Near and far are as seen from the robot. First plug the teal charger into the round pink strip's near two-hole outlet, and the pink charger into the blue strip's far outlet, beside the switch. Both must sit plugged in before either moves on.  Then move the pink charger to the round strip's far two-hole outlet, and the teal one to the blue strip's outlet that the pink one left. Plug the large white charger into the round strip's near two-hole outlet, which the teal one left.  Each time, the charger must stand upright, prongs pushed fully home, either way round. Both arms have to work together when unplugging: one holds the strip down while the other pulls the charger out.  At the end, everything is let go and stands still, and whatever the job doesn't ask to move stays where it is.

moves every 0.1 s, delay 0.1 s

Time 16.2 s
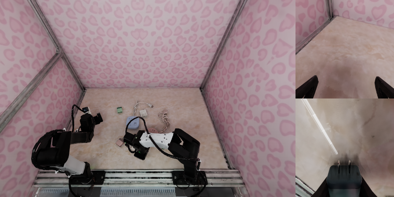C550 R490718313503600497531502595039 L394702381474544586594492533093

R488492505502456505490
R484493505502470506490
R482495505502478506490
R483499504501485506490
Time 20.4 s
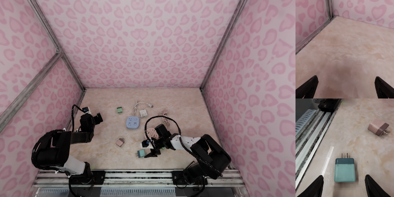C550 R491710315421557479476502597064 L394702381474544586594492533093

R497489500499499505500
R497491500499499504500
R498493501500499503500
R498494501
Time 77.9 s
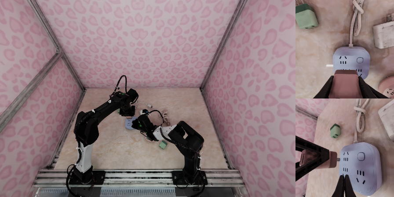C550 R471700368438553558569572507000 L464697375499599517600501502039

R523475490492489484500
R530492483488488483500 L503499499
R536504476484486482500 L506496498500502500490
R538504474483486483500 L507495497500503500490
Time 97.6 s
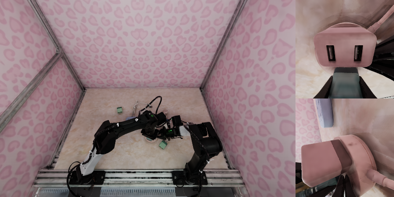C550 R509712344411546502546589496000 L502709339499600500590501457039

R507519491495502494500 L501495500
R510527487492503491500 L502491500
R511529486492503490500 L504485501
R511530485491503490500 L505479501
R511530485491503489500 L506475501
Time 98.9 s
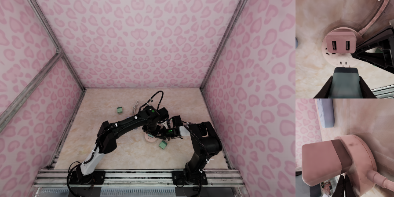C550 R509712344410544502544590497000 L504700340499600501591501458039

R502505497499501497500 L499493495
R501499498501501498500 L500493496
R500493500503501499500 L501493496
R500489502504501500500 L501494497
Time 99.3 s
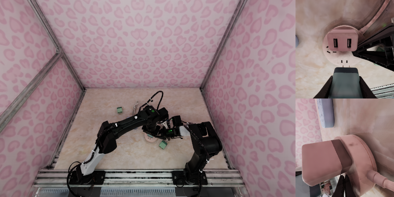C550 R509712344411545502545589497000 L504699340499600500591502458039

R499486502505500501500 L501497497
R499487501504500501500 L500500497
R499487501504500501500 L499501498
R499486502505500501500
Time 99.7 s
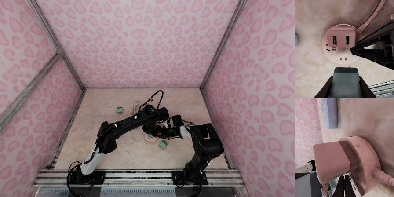C550 R509710345411545504545590501000 L504698339499600500591501458039

R499485502506500502500
R499485502506500502500
R499488502505500501500
R499490501504500501500
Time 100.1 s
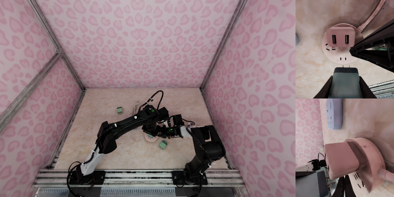C550 R509707345410544505544590504000 L504698339499600500591501458039

R499493500
R499494500
R499494500
R499494500
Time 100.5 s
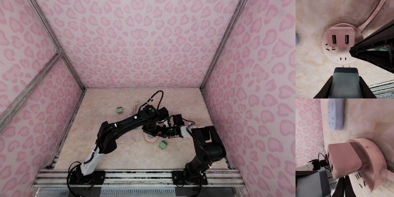C550 R509706346410544506544590505000 L504698339499600500591501458039

R499495500
R499498500
R500500499
hold
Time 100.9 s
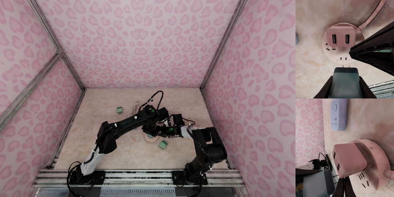C550 R508705346410543507543590507000 L504698339498600499591501458039

hold
R504501500499502500500 L490491500500497499490
R509501501499503500500 L480482499500494500490
R511500502499504500500 L469474502500491499490
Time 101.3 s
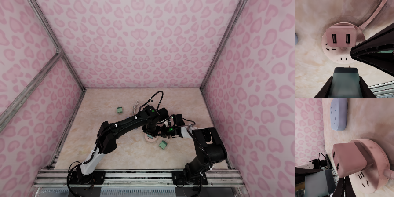C550 R508705345410543507543590507000 L502699338497600499591502458039

R513500502500504500500 L464466509501489498490
R511501500500503500500 L463469512501489498490
R511501499499503500500 L462477517501489499490
R511501499 L460486518499490501490
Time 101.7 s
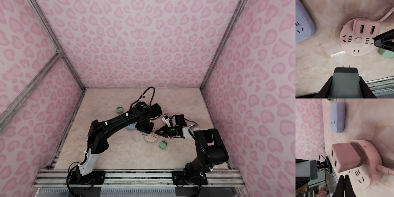C550 R512705346410543511544590505000 L492690341500600500595500468039

R510501499499502500500 L463490517499491501490
R511501499500503500500 L463491521499491501490
R511501499500503501500 L463492522500492500490
R512500499 L467492521500494500490
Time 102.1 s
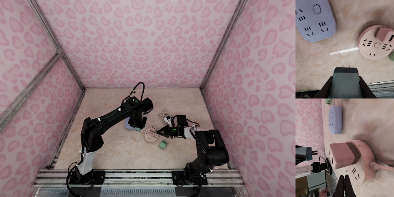C550 R514705347411543514544590503000 L482689347498600498598501479039

R513500501500503501500 L467495524500494500490
R513500499500503501500 L470497528500495499490
R512499498 L472499526500495499490
R512499497499503501500 L474504530500495499490
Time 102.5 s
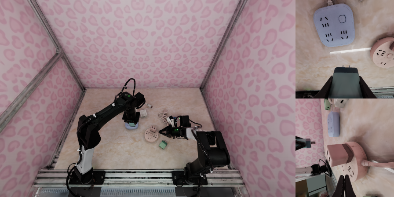C550 R518705348412544518545589501000 L472689356498600498599502488039

R512499498499503501500 L479508531500495500490
R511499497499503502500 L484511531500495500490
R508500497 L491511524
R507500496 L495513520499497500490
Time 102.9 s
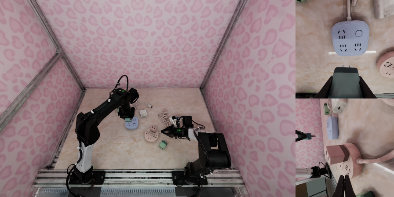C550 R522705349413544523545589499000 L464691365499600497600501498039

R506499496499500502500 L498513518499498500490
R505499496 L500512520500497500490
R504498497500500502500 L499513518500497500490
R504498497 L499511516
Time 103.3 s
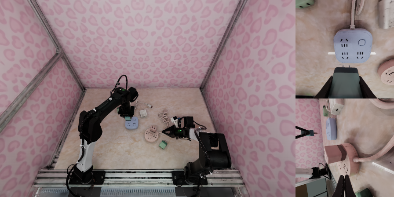C550 R524706349414544524545589498000 L464694369498600497600502500039

R504498497 L499509514500497500490
R503498496499500502500 L499508514500497499490
R503498496 L498509514500496500490
R503498497 L498510513499496500490
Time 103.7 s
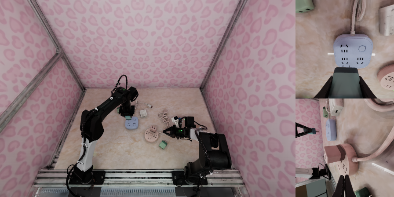C550 R525706349414544525545589498000 L463696371498600497600502501039

R503499497 L499509511500497500490
R501499497 L499507508
R500498497 L499505506
R500498497 L498504505
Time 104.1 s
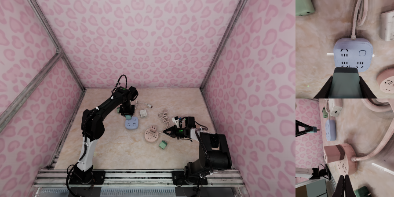C550 R526706349414545525545589497000 L463697373499600497600501503039

R500498497 L498504505
R500498498 L498504505
L499504505
L499503503
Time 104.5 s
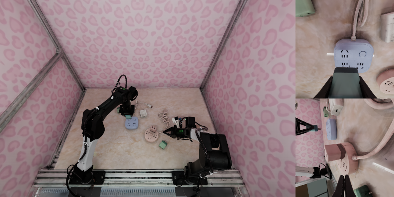C550 R526705348413543524544590497000 L463698374499600497600501504039

hold
hold
hold
hold
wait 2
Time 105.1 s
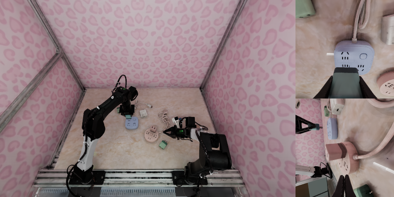C550 R526705348413543524543590498000 L463698374498600497600502504039

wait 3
L499503500
L497506501500499499490
L497508501
L497511500499499498490
L498510499
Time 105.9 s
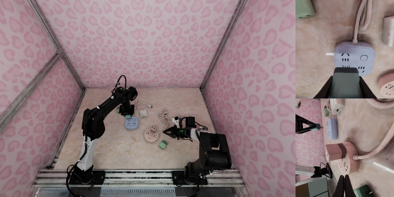C550 R526705348413543524543590498000 L462700375499600497600501505039

L500508499
L500505499
L500504499
L500504499
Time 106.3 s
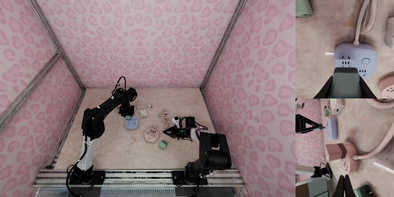C550 R526705348413543524543590497000 L462703375500600496600500506039

L499503498
L499501498
L499501498
L499500498
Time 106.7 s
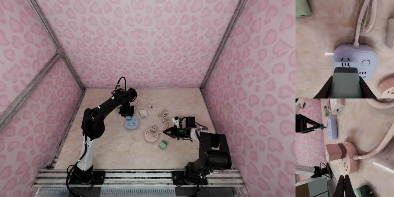C550 R526705348413543524543590497000 L462703375500600496600500506039

L499499498
L499499498
L499497499
L500496500
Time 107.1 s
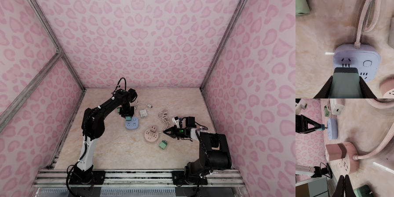C550 R526705348413543524543590497000 L462705374500600495600501506039

L500494501
L500495500
L500495500
L500497500
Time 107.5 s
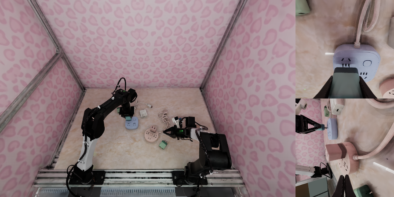C550 R526705348413543524543590497000 L462704375500600496600500506039

hold
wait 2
L501501500501500500490
L502501500
L502502500
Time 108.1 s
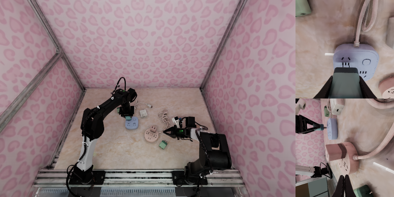C550 R526705348413543524543590498000 L462704374501600496600500506039

L502503501500500500490
L501504500
L501505499499500501490
L501507499
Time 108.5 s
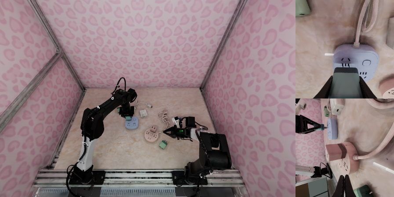C550 R526705348413543524543590498000 L462704375501600497600499506039

L501509499498500501490
L501510499497500502490
L501512498497500502490
L500514498497500502490
L500516498496500502490
L500517498496500503490
L500519497495500503490
L500519497495500503490
L500519497495500503490
L499524495494500503490
L498529493494500504490
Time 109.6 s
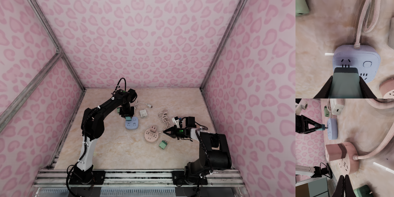C550 R526705348413543524543590497000 L462705375500600496600500506039

L496535491493500505490
L495539490492500505490
L495537490492500506490
L494540488490500506490
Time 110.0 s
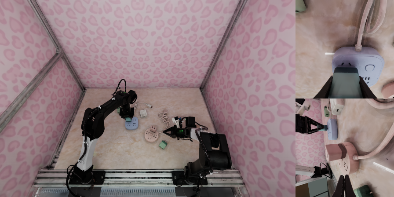C550 R526705348413543524543590497000 L462708374500600495600500506039

L493542487489500507490
L493540486489500507490
L500500500500500500490
L500500500
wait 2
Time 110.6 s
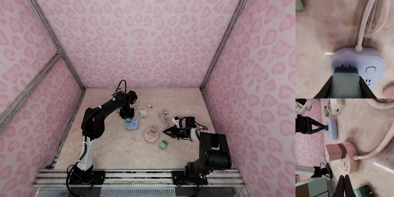C550 R526705348413543524543590497000 L462709374500600495600500506039

hold
hold
R498488502502500495500 L500503500499500500526
R496475505503499490500 L500504500499500501526
R491464511505498484500 L500503500499500501524
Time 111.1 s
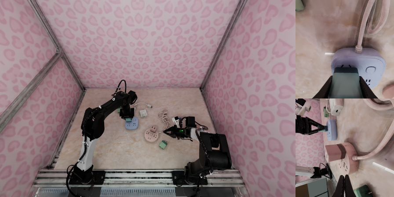C550 R526704349414545525546589498000 L462709374500600495600500506052

R485460513505496480500 L500502500
R482474513502497477540 L500500500
R482488512500499476540 L500498500
R482502515499500474540 L500491500
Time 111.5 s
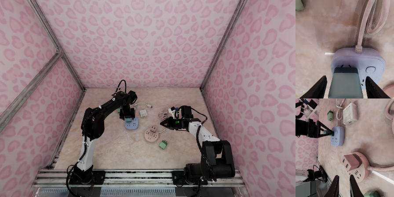C550 R519689357423559526563577512039 L462709374500600495600500506064

R482510520500500474534 L500484500
R481519526501501473526 L500473500
R481522527502501474510 L499467499
R489518520502502480500 L498474497
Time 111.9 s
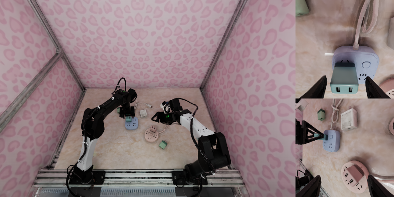C550 R509692365438575525579559516073 L463701375501600497600499506064

R490517521503501481500 L493482496497498502500
R488517523503501480500 L488491495495497503500
R487515522503500482500 L488494497496496502500
R482517521504499482500 L486492502497495502500
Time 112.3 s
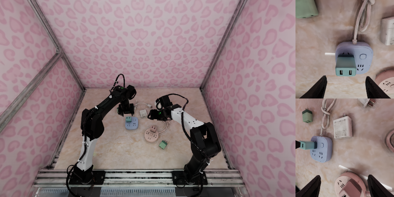C550 R503696373452583527588544519073 L461696375501600497600499508064

R484519522504499480500 L485493503497494501500
R487516520504499482500 L487493503498495501500
R484516522504498481500 L482498505497494501500
R487516520504498479500 L480501506497493502500
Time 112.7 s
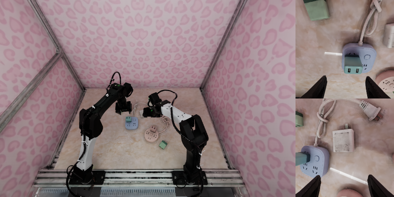C550 R497701380464589529593530522073 L456693377501600496599499512064

R488513519504498481500 L482501506498494501500
R493512512503498483500 L480503508498494501500
R499509506501498485500 L481504507498494501500
R500506506501498487500 L482504507498495501500
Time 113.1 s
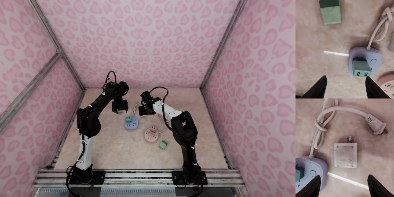C550 R491704387476592533596516524073 L449693380501600496598499519064

R501505503501498490500 L488505504498496501500
R500506500500498491500 L491505503498497501500
R500507498500498491500 L492505503498498501500
R498506500500498492500 L492505503498498501500
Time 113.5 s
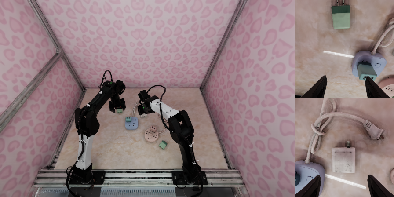C550 R490704390482592534596510524073 L446693382502600496597499523064

R498507500500498492500 L490505504498497501500
R499506500500498492500 L491505504498497501500
R499506500500498492500 L492505504498498501500
R499506499500498493500 L493506504498498501500
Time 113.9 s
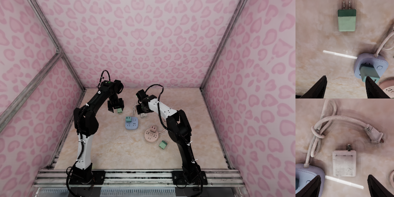C550 R489704391485593535597506525073 L443693383502600497597499526064

R500506498499498494500 L495506503
R501505496499498495500 L497506502
R501505496499498495500 L499506501
R501505496499498495500 L500506501
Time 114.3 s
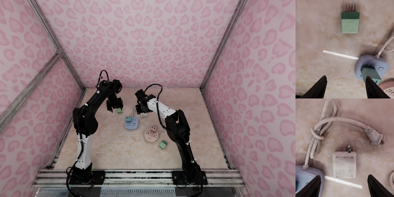C550 R489704391487593535597505525073 L441693383502600497596499527064

R501505496499498496500 L500506501
R501504497499498497500 L500506501
R501503497 L500507500
R501502499 L500508499497500501500
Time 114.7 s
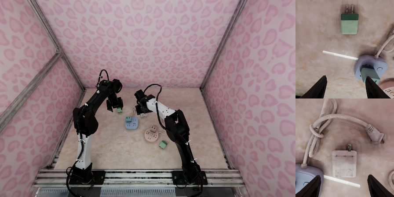C550 R489705391489593534596502527073 L442693384502600497596499527064

L500506498
L500502499
hold
hold
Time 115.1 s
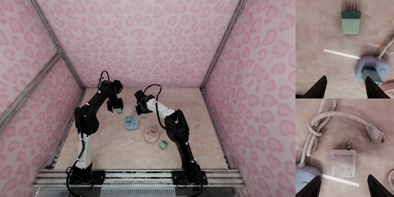C550 R489706390490594533596501527073 L441694383501600494596501527064

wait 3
R498507502
R497516505
R496523506501501500500
R497525505
R498523504
R500516502
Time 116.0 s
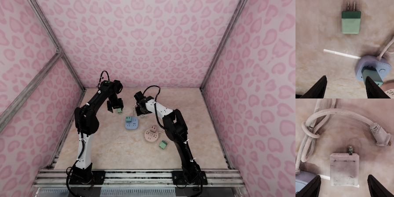C550 R488711392490594533596501527073 L441694383501600494596501527064

R500514503
R500514502
R501515502
R502517500
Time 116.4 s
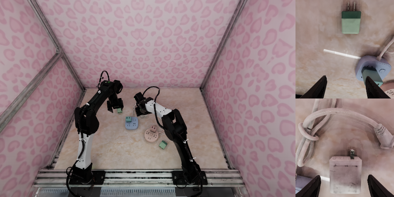C550 R488713393489593535596501527073 L441694383501600494596501527064

R502517500
R503517500
R503514500
R503511500
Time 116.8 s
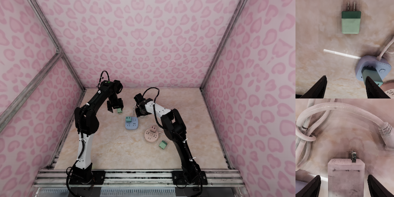C550 R487717393489593534596501527073 L441694383501600494596501527064

R503509500
R503508500
R503507499
R503507499
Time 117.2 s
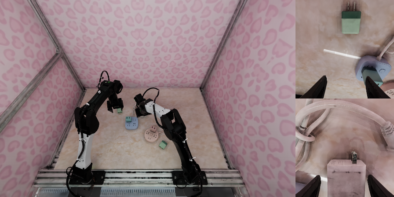C550 R487717393489593535596501527073 L441694383501600494596501527064

R503507499
R503504500
R502502501
hold
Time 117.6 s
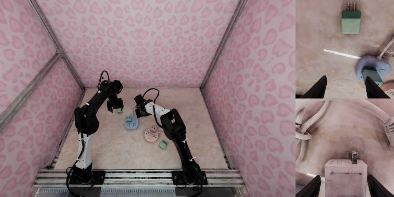C550 R488719393490593534596501527073 L441694383501600494596501527064

hold
hold
hold
R500500500499501500460
R500500499499501500460
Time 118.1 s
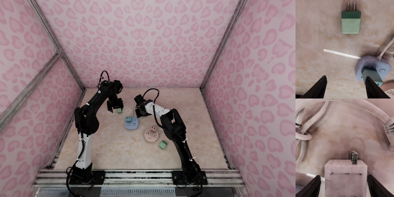C550 R488719393490593535596501527055 L441694383501600494596501527064

R500499499500501500460
R500498499499500500460
R500490500499500500460
R500482500499500500460
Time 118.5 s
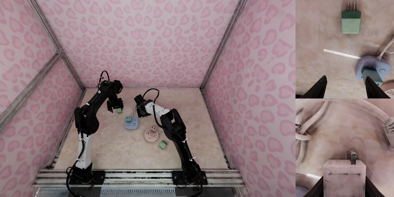C550 R488719393490593534596501527053 L441694383501600494596501527064

R499465500
R499450501
R495444493501496501490
R493444483501492501490
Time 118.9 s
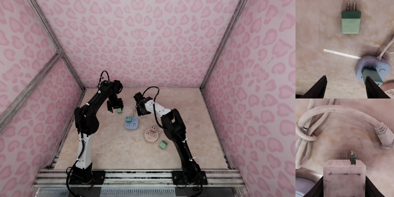C550 R487711393491594533596500527053 L441694383501600494596501527064

R491442467501488501490
R483432457502484502490
R483438466504486504490
R484447465503487504490
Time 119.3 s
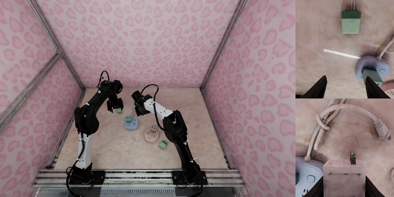C550 R484700384489594531593499536053 L441694383501600494596501527064

R488459464501489502490
R489466460500489501490
R487467456501488502490
R484465453502487503490
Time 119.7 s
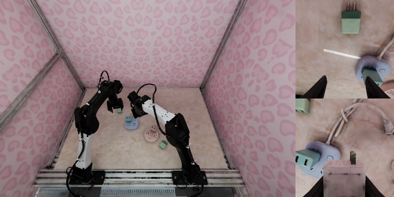C550 R481695376487595529591499542053 L441694383501600494596501527064

R484465455502488504490
R484472457503488504490
R485481456502488504490
R486487458502489504490
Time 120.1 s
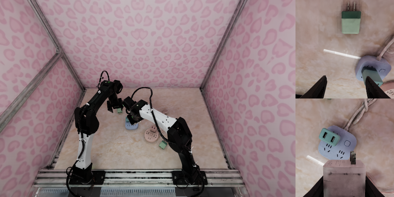C550 R475693360485595526584498554053 L441694383501600494596501527064

R484494464503489505490
R482499469504490506490
R483502473504491507490
R483507478504491508490
